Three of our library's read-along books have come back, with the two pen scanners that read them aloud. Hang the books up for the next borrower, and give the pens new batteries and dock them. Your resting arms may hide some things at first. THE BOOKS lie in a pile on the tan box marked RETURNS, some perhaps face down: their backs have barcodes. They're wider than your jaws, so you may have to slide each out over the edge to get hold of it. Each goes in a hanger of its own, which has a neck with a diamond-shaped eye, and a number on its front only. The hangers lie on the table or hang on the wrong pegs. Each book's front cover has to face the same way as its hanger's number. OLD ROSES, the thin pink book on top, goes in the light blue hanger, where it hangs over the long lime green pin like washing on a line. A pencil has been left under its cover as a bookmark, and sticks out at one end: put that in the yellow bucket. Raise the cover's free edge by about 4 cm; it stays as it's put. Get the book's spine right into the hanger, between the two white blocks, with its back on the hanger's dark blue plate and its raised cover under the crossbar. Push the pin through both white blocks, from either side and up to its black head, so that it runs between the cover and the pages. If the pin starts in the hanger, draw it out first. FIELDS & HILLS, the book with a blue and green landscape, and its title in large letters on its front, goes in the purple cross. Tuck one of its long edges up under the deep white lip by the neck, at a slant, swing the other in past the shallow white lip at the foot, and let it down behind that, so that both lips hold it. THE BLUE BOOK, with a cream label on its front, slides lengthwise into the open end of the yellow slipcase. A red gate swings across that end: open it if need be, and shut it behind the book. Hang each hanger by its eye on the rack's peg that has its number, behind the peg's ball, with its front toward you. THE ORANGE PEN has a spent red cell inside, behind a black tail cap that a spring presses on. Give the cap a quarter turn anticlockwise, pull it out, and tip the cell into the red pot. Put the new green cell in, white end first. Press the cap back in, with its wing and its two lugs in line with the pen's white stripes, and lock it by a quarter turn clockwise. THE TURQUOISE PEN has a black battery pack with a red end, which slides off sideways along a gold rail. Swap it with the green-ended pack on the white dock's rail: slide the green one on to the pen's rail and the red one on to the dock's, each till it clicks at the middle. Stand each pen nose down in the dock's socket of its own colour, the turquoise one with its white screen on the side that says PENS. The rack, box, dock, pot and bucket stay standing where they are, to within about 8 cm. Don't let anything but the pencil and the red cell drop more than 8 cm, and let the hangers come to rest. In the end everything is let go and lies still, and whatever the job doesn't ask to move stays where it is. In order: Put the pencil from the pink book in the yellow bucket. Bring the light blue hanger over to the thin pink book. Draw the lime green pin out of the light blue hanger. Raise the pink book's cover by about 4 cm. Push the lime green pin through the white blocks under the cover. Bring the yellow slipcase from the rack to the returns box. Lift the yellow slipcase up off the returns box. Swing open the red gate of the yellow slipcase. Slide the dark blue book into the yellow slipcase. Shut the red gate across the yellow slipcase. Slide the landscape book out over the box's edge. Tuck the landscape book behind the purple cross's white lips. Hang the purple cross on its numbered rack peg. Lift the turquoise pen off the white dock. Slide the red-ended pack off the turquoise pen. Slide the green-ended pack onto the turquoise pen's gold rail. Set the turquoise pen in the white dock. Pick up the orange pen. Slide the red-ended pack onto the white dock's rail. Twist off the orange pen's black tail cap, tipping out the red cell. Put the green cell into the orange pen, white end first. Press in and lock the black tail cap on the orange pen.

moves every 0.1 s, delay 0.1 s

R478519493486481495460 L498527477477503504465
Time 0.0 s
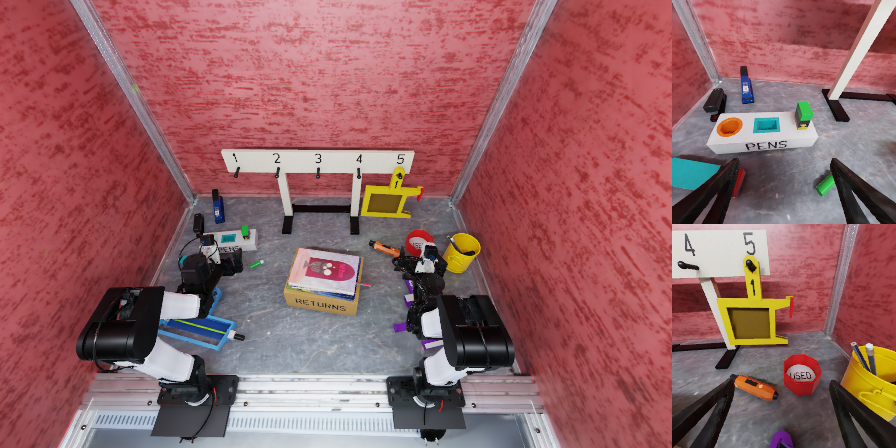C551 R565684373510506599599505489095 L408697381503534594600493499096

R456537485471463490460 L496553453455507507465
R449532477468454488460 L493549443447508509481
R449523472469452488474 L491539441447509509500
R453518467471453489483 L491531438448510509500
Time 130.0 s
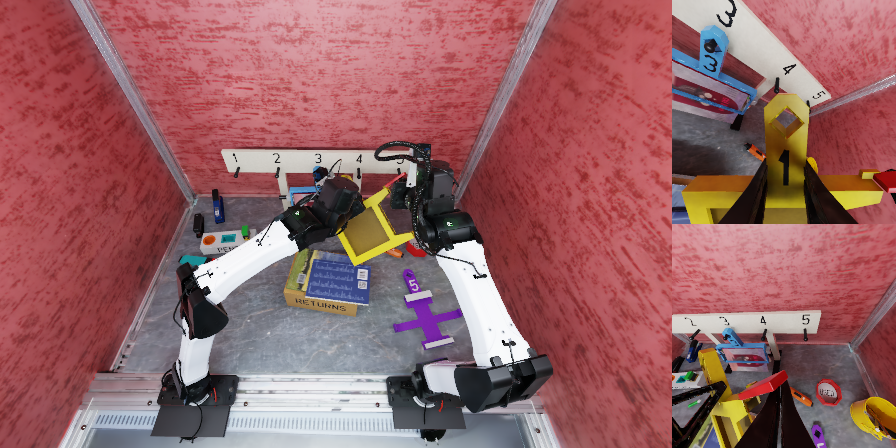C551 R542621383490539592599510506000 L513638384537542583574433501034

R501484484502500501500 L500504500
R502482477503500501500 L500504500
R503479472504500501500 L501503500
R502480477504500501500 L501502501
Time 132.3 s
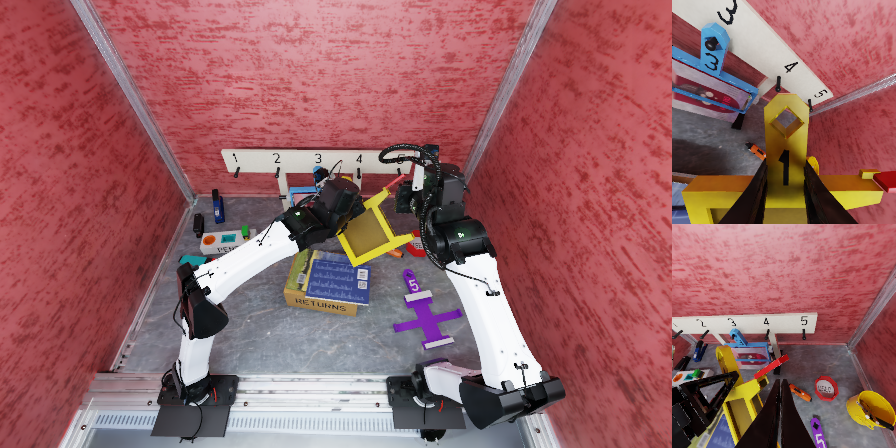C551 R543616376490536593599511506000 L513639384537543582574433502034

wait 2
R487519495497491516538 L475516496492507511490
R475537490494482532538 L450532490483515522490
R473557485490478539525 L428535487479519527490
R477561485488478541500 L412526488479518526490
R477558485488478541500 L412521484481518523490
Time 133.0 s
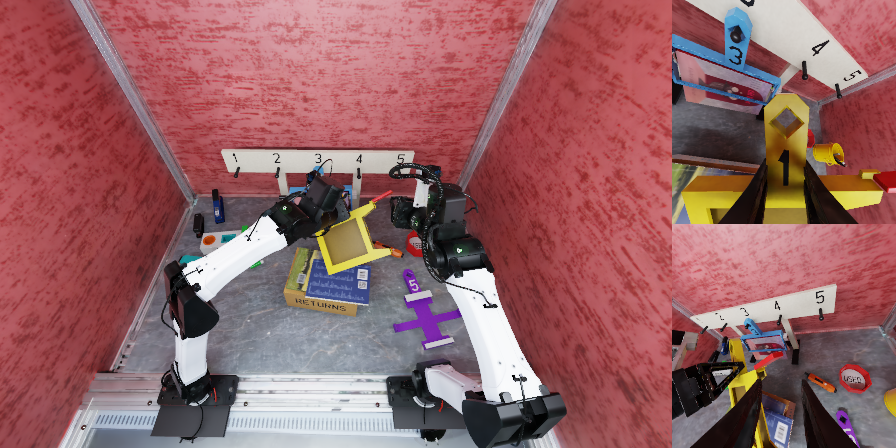C551 R540631372472539588592536514037 L500648384535560572586448502034

R477554483489478541500 L418523479481519522490
R478552479489478540500 L422528476480520522490
R479550476489478538500 L422531476480519521490
R484549473490479537500 L421532475480519520490
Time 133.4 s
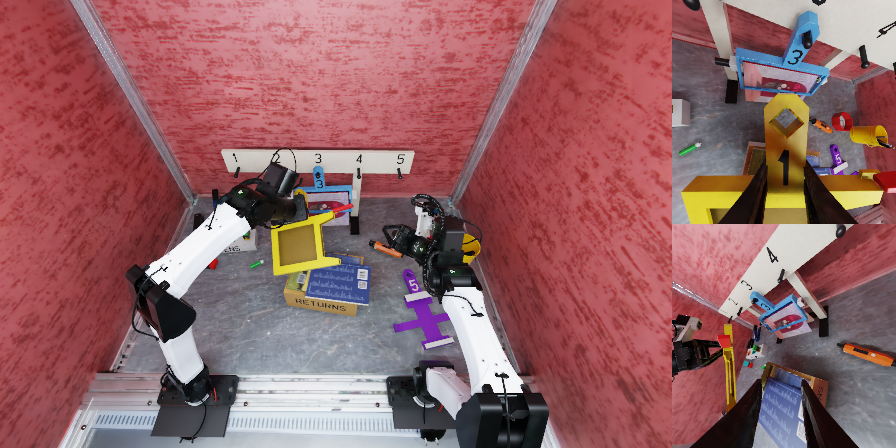C551 R536655366445537575569571515037 L472654383529577557595467497034

R489548470490479535500 L420530473480519519490
R490551468488480533500 L421526472481519517490
R489552466485480532500 L422524471481519516490
R484549465483482527500 L423524471481517515490
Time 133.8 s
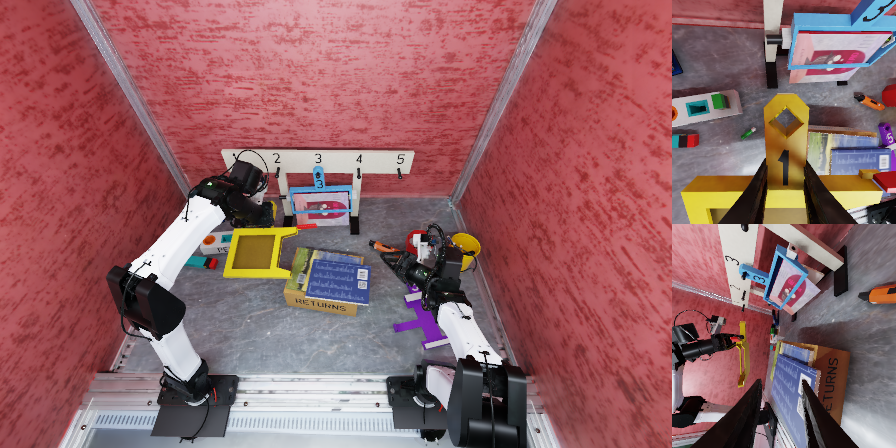C551 R534676358425526561537593507037 L446663381518590540598486489034

R482544466482485523500 L424523473481516514490
R487523476489489514500 L425524473481514512490
R492509486496493507500 L426526474480513510490
R497497493501496503500 L452523477483510507490
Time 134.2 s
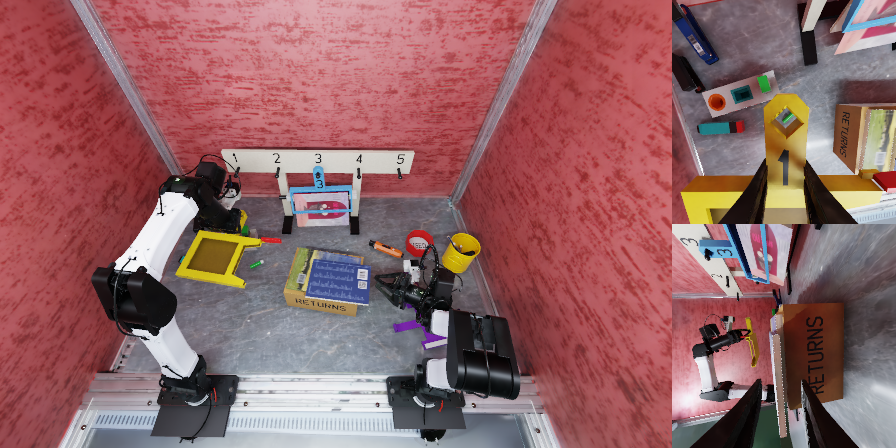C551 R530692349415520548517598489037 L420668378508596528598498480034

R497498494501497502500 L477519480486508503490
R498500494500497502500 L497512483489506501490
R498501493500497502500 L503509485491504500490
R498502493499497502500 L503508486491502499490
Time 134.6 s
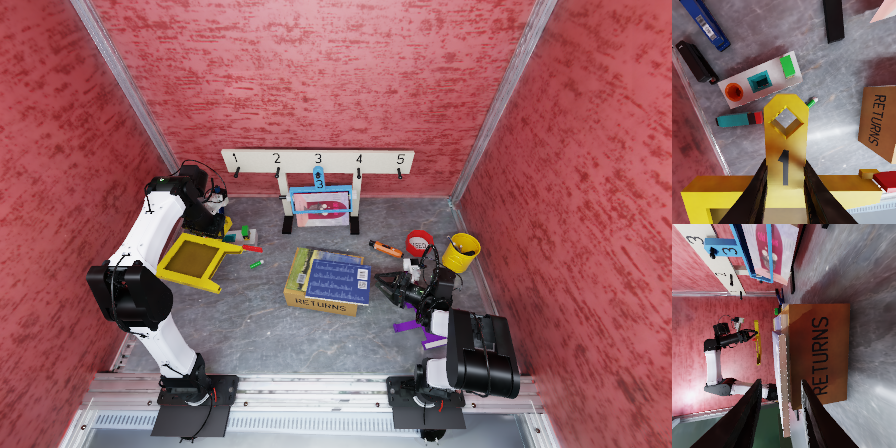C551 R530691349414518548516598491037 L410672376504598521597502474034

R498503493499497502500 L502507487492501499490
R498504494498497501500 L501507489492500499490
R498504495 L501504492495499499490
R499504497 L501501495497499499490
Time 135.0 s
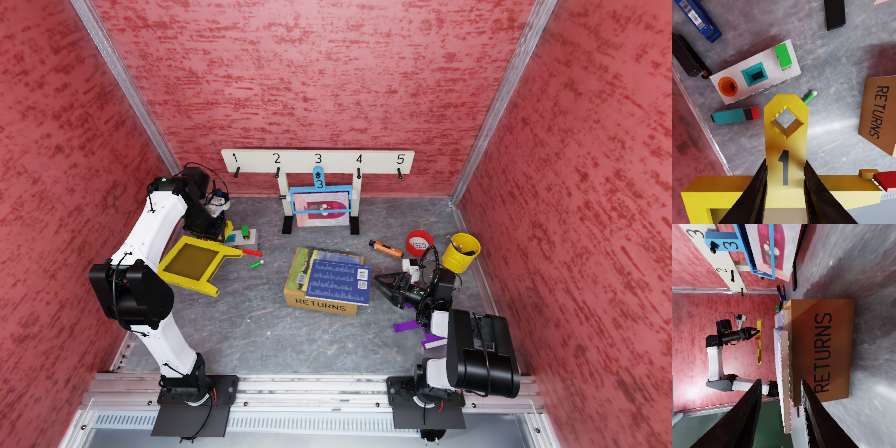C551 R530690348413517546515599492037 L410674374504599515596500473034

R500503498 L501498498
R500503499 L501498500
R500502500 L501498502
L500497502
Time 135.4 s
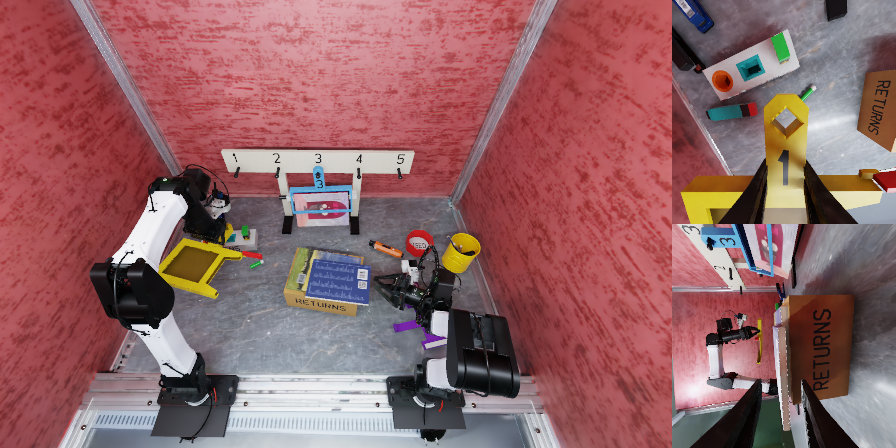C551 R529691347413517545515598491037 L410674372504599512596499473034

L500497502
L500498502
hold
hold
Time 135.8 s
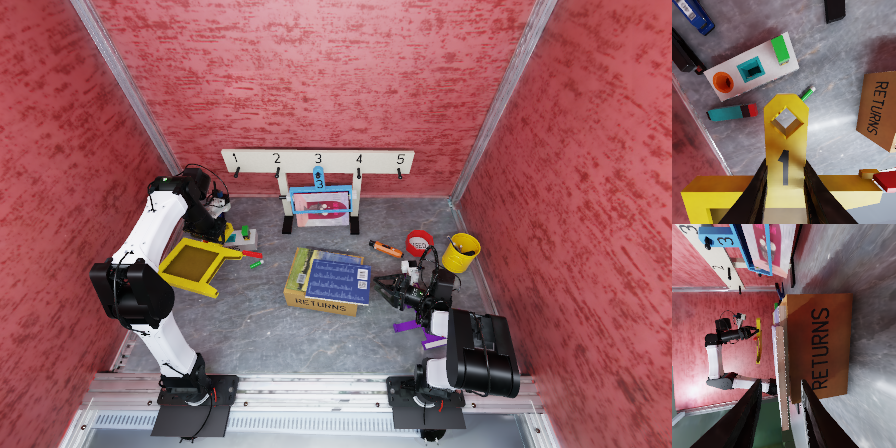C551 R529691347412518545515598490037 L410674373505599513596499473034

hold
R494497510503503500500
R487495518505504500500
R480497520504504500500
R478497519503503500500
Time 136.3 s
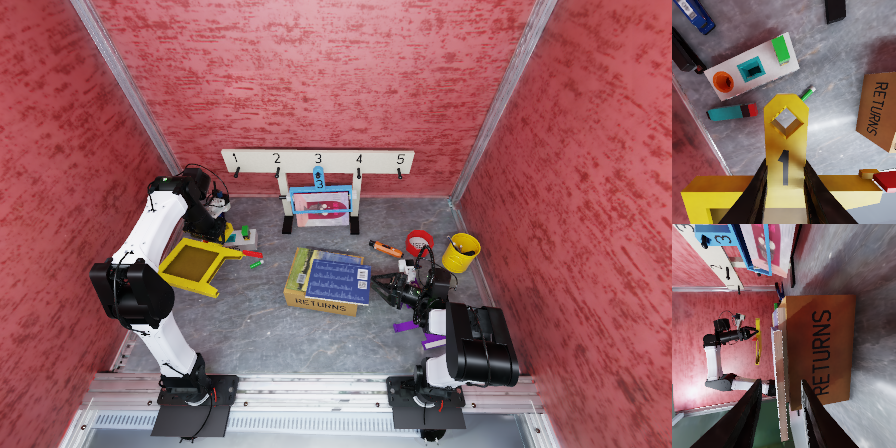C551 R526693349412518544515598490037 L410674373505599513596499473034

R484496515503503501500
R490496512502502501500
R497494511503503501500
R500492509503503500500
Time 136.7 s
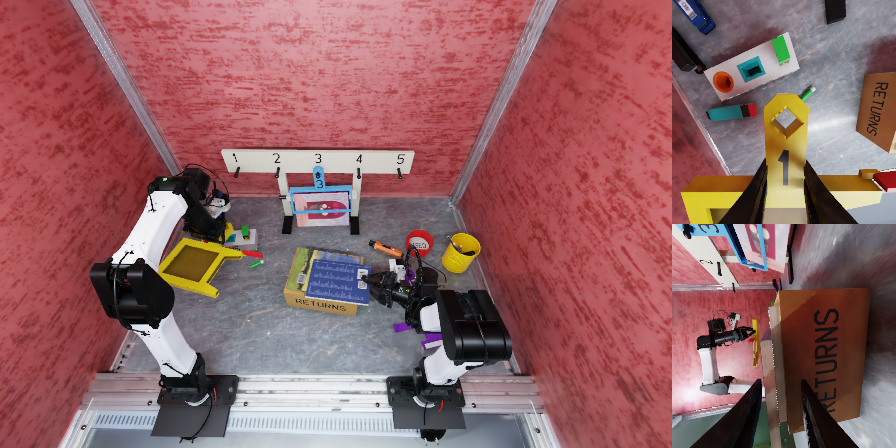C551 R521695351412519543515598488037 L410674373505599513596499473034

R500492508503503500500
R500493507503502500500
R500493507503502500500
R500493507503502500500
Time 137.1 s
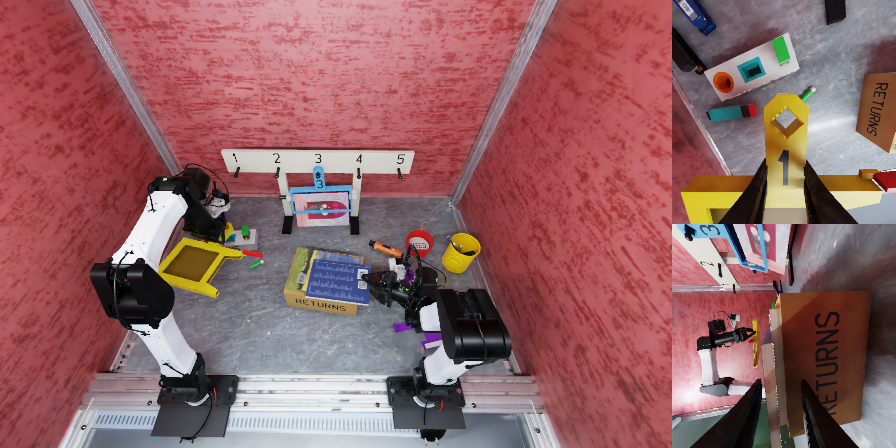C551 R521694351412518544515598489037 L410674373505599513596499473034

R500493506503501500462
R500495503502501500462
R501497501501501500483
R502515496493502499491
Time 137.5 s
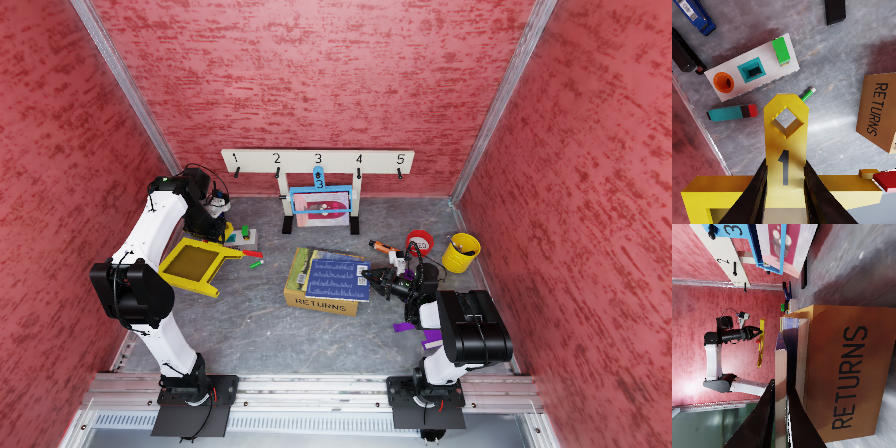C551 R520689354411513544514599497009 L410674373505599513596499473034

R502516496494502499491
R502516496494502499491
R502515496494502499491
R502515496494502498491
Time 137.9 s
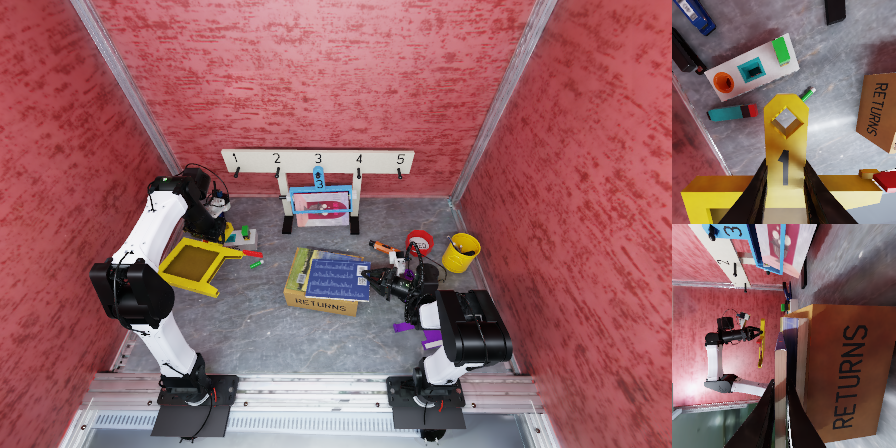C551 R520689354411513545513599497009 L410674373505599513596499473034

R503510495491501498491
R503505493488501498491
R503494494490501498491
R501485495491500499491
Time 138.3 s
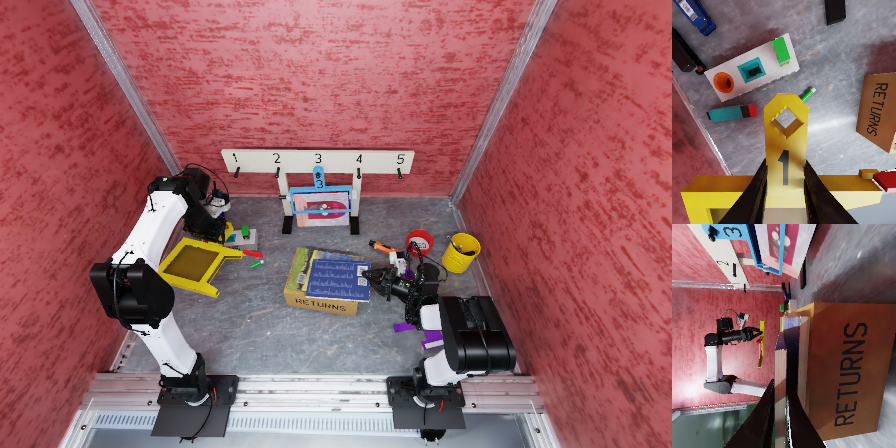C551 R520688353412515545514599495009 L410674373505599513596499473034

R500477498495500500492
R500469500499499501492
R500474501
R499479502503498501492
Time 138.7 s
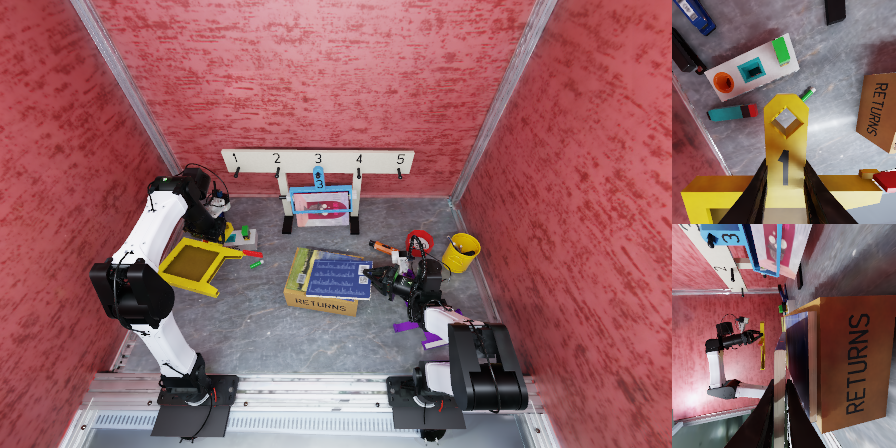C551 R521684352414520546516598487008 L410674373505599513596499473034

R498480503505497501492
R498480503506497502492
R499481503506498502492
R499481502507498502492
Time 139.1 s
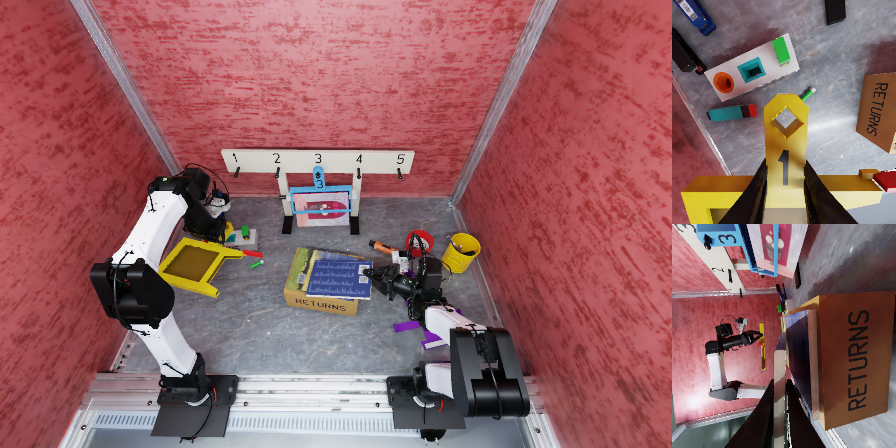C551 R521684352414521546516598485008 L410674373505599513596499473034

R498481502506498502492
R498482502506498502492
R499486501505498501492
R499492499503498501492
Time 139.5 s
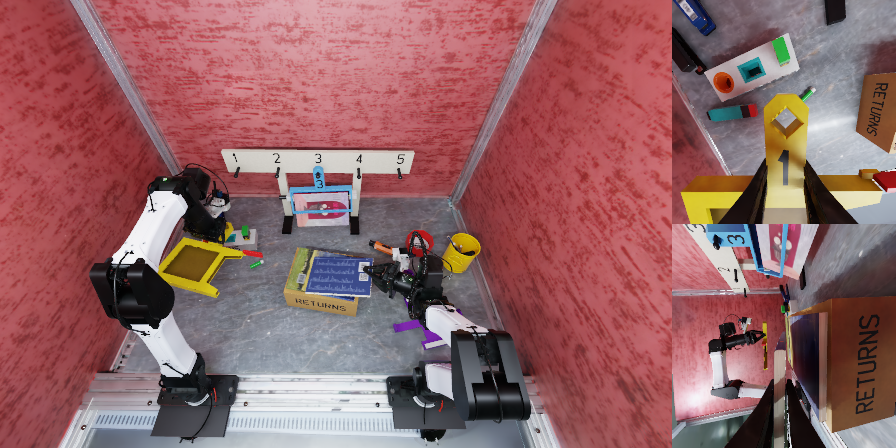C551 R521680353413519546515598489008 L410674373505599513596499473034

R499497499
hold
hold
hold
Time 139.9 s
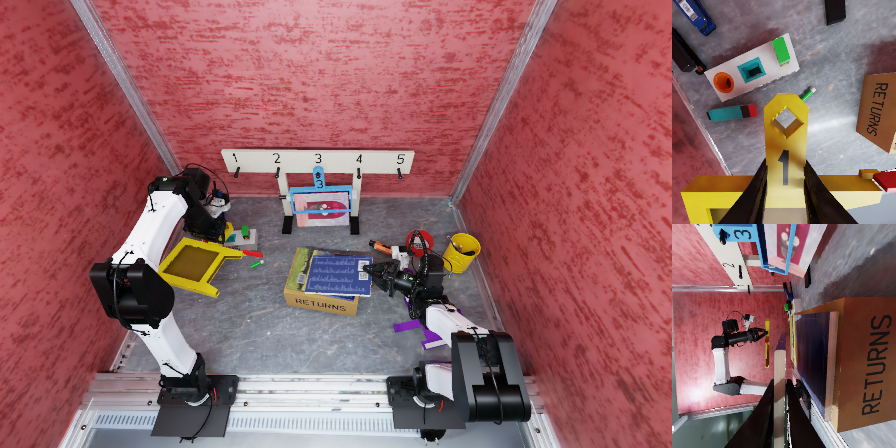C551 R520679352412517545515599491008 L410674373505599513596499473034

hold
hold
R501502500
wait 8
R492493494515496496492
R483485489531492492492
R477479483542489489492
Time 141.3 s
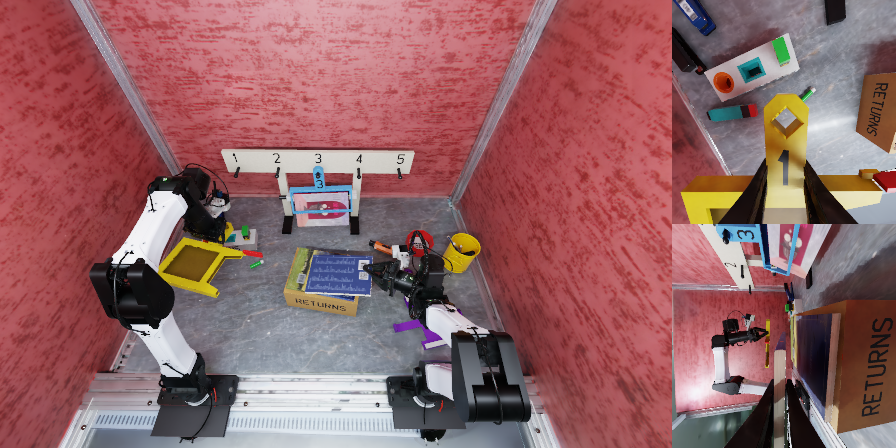C551 R520678352412516545516599496008 L410674373505599513596499473034

R474476478548489488492
R475477479550491488492
R477481480550493488492
R477487481550494489492
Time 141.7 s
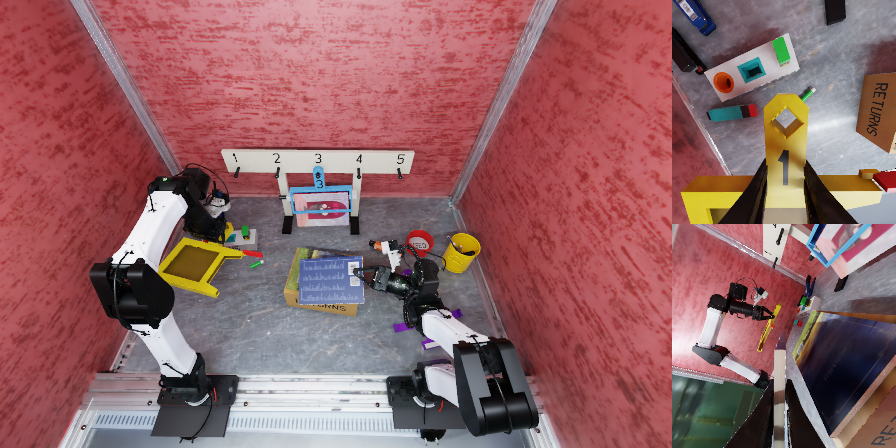C551 R512672346407508537523589539008 L410674373505599513596499473034

R478490482550496489492
R478490481550496490492
R477490482551496491492
R476489480552496492492
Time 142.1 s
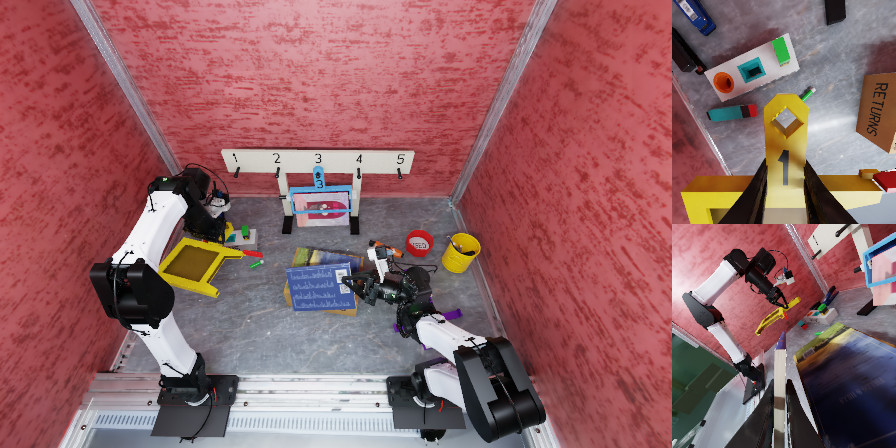C551 R503669339404502529524560576008 L410674373505599513596499473034

R475489479553496493492
R475491478553496494492
R475492479552496496492
R476494480551497497492
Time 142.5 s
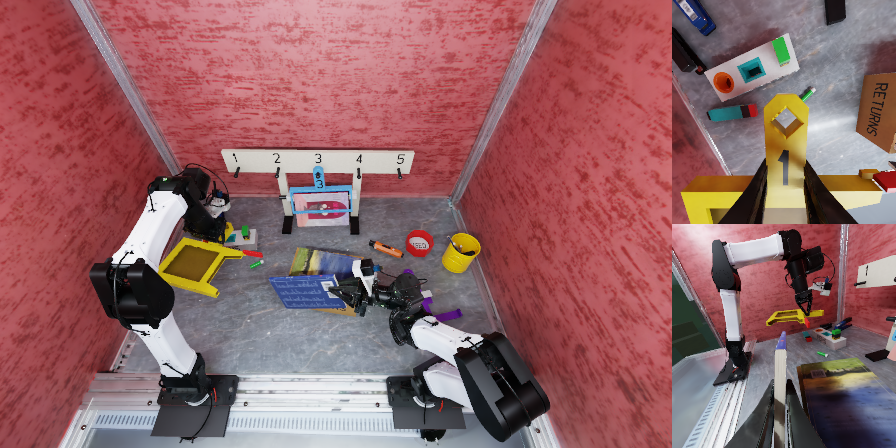C551 R495666330402497518517515597008 L410674373505599513596499473034

R478493481551498498492
R480493484552499499492
R482494487552500499492
R483497492552502499492
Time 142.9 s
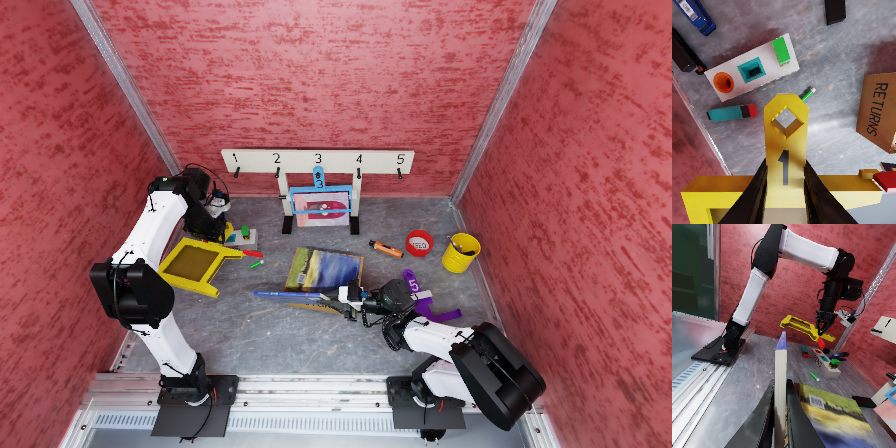C551 R487665322400494506508469595008 L410674373505599513596499473034

R484496495553503500492
R485498499554504500492
R485500501555505500492
R486502504555506499492
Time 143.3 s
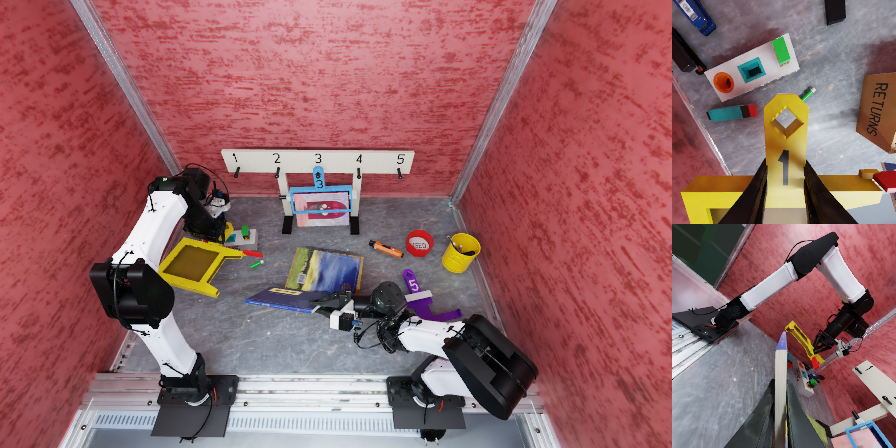C551 R483667319400496501504429570008 L410674373505599513596499473034

R486503506556506499492
R484503509552507499492
R481504511548507499492
R473501512532505500492
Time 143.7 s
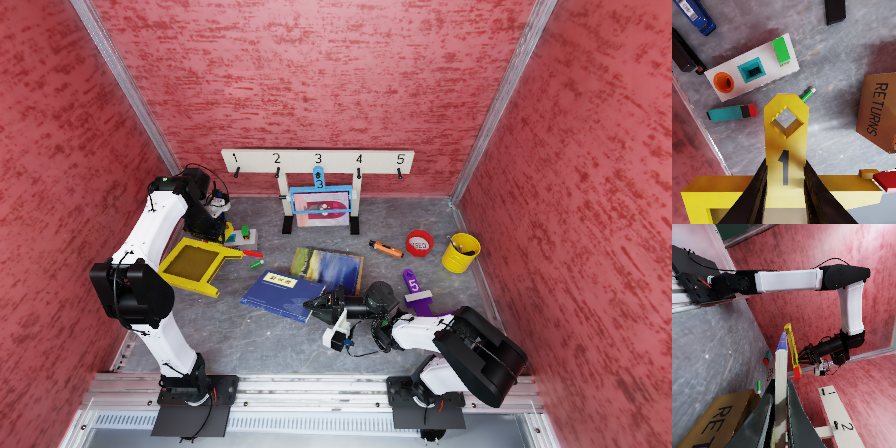C551 R479670319400498500502404529008 L410674373505599513596499473034

R466496513519504501492
R470492511510503502492
R477492508506503503492
R489494506504504502492
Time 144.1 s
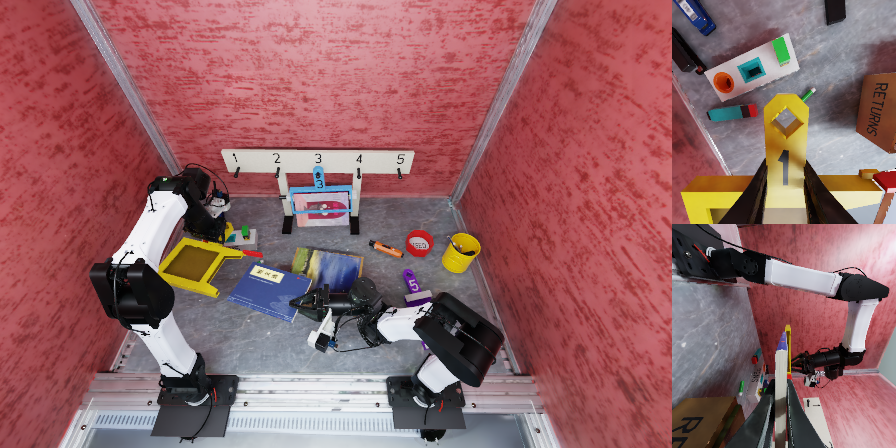C551 R470671321400499499501401511008 L410674373505599513596499473034

R493496505503503502492
R496495504503503502492
R496494503503503502492
R496494503503503502492
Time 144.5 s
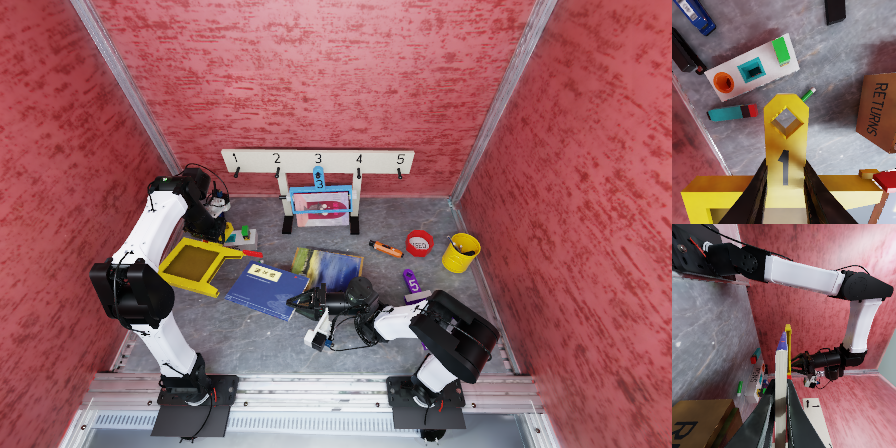C551 R468672322400500500500401510008 L410674373505599513596499473034

R497494503502503502492
R497494503502502502492
R498495502
R499496501
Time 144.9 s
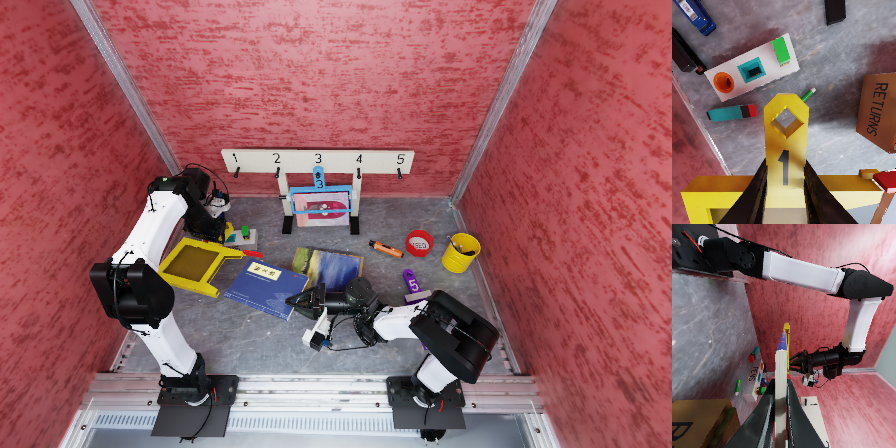C551 R468671322400499502501400509008 L410674373505599513596499473034

hold
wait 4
R497501500
R495502500500499500492
R493502500
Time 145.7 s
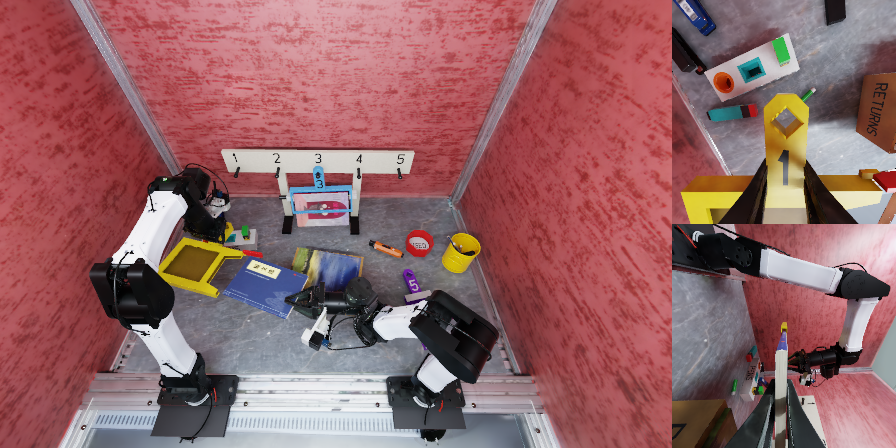C551 R467670323400498502502400508008 L410674373505599513596499473034

R494501501500499500492
R496499500
R498498500
hold
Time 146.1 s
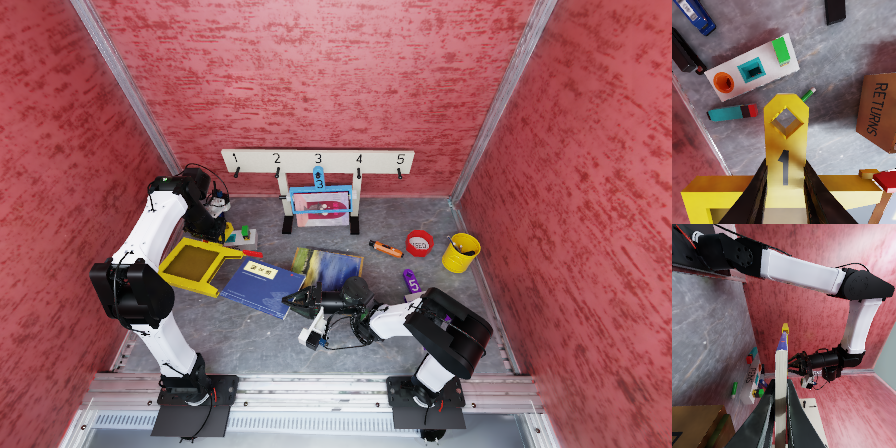C551 R465671323400498501502400508008 L410674373505599513596499473034

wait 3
L505500500500502500490
L509500500500503500490
L514500499500505500490
L517500499500505500490
L516500499500505500490
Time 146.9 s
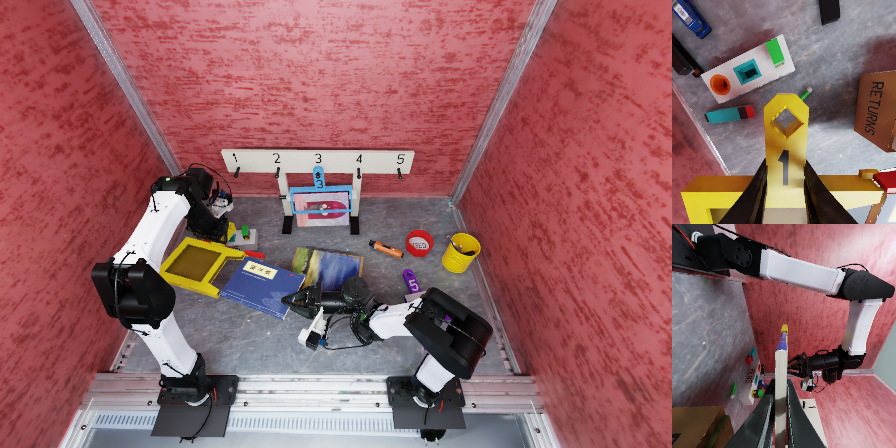C551 R465670323400498501502400508008 L413674373505599513596499471034

L514500499500504500490
L511500499500504500490
L507500499
L507500499
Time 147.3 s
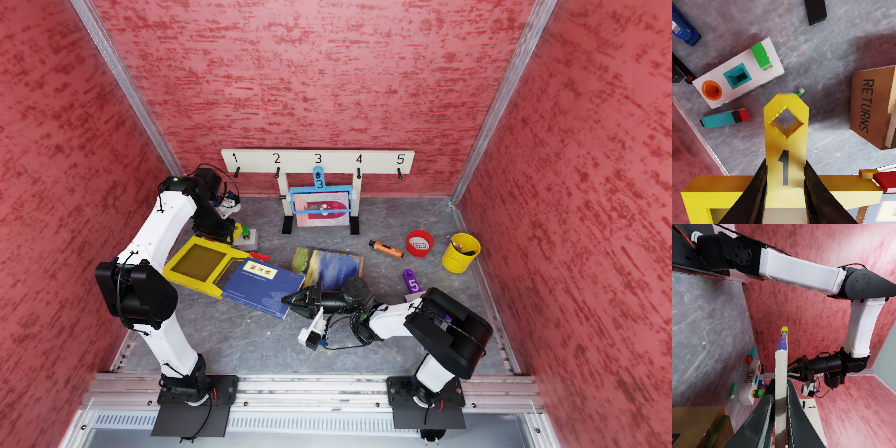C551 R465670323400498501502400508008 L417674372506599513594499466034

L508500499500503500490
L510500499500503500490
L508500499
L505500499
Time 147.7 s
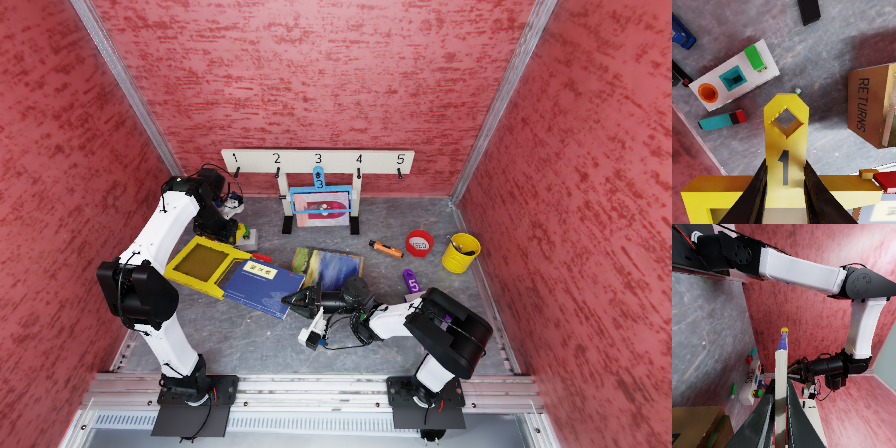C551 R465670323400498501502400508008 L419674372506599513593499464034

L502500500
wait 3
R495501503
R490501506500502500492
R483502508
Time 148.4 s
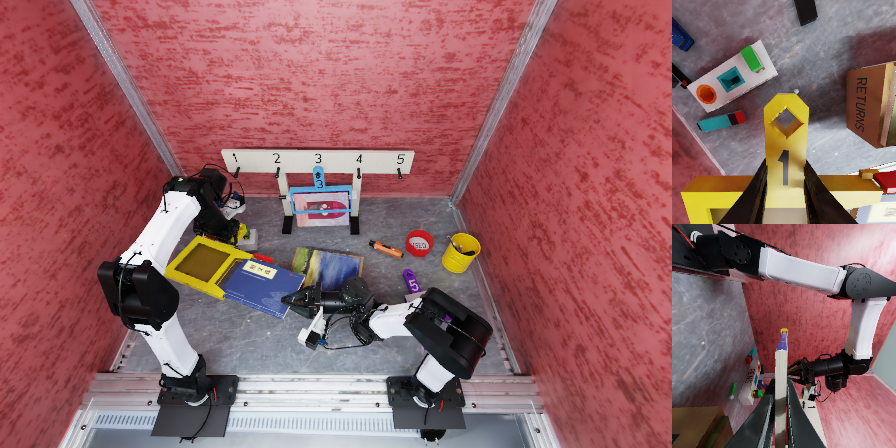C551 R465670323400498501503400507008 L420674372506599513593499463034

R479502509
R474502511
R471503513499501499492
R468503514
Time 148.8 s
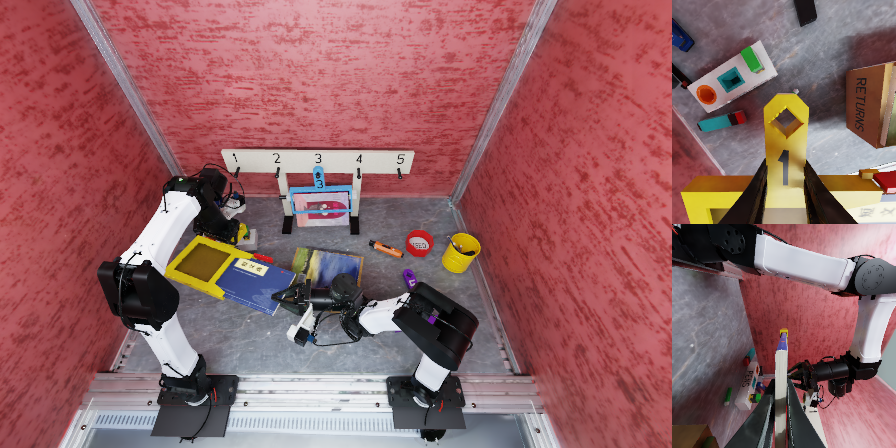C551 R457670325400498502503400507008 L420674372506599513593499463034

R468503515
R468504514
R468504514
R467504514
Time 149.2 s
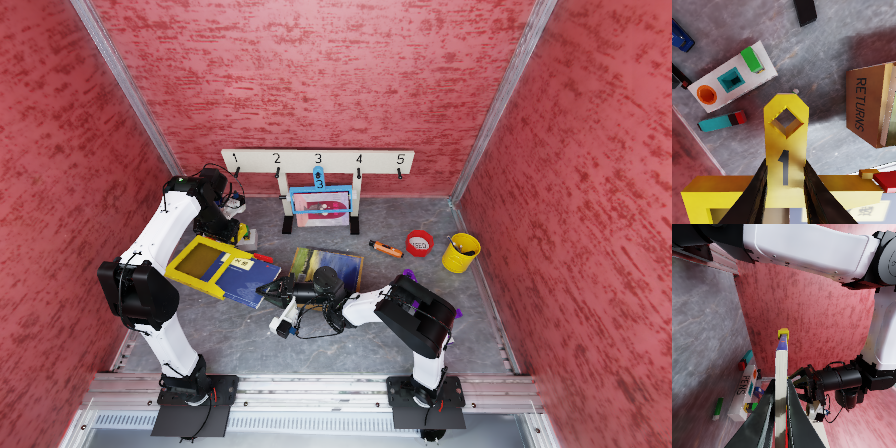C551 R446670330400498502502400508008 L420673372506599513593499463034

R467505514
R468505514
R471505512
R478505510
